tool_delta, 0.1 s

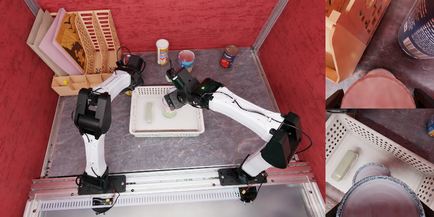R 54 677 403, -26 84 47, 85 -3 53, 75. L -189 802 551, -28 87 42, 85 2 53, 90. Camera 853, -1 89 46, 100 1 0

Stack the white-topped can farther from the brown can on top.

R515492481506513497466 L500500500500500500501
